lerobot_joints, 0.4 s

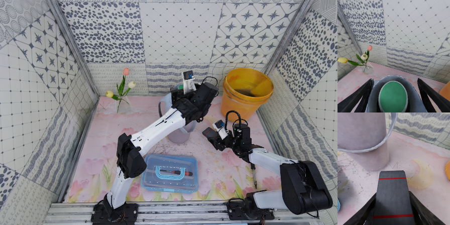R joints 7 78 30 10 -24 -19, 342 -184 96, 64 51 -57, 63 -78 1, 53. L joints -54 119 126 -37 -70 -29, 436 1 367, 92 32 -21, 33 -94 0, 87. Camera -133 69 885, 63 -1 -77, -1 -100 0
{"right_j1.pos": 7.1, "right_j2.pos": 77.6, "right_j3.pos": 30.4, "right_j4.pos": 9.6, "right_j5.pos": -24.1, "right_j6.pos": -18.7, "right_grip.pos": 61, "left_j1.pos": -53.8, "left_j2.pos": 118.9, "left_j3.pos": 126.0, "left_j4.pos": -36.9, "left_j5.pos": -69.6, "left_j6.pos": -28.5, "left_grip.pos": 99}

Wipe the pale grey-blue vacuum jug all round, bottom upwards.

{"right_j1.pos": 7.1, "right_j2.pos": 77.6, "right_j3.pos": 30.4, "right_j4.pos": 9.6, "right_j5.pos": -24.1, "right_j6.pos": -18.7, "right_grip.pos": 47, "left_j1.pos": -53.8, "left_j2.pos": 119.1, "left_j3.pos": 126.6, "left_j4.pos": -37.7, "left_j5.pos": -70.1, "left_j6.pos": -29.1, "left_grip.pos": 74}
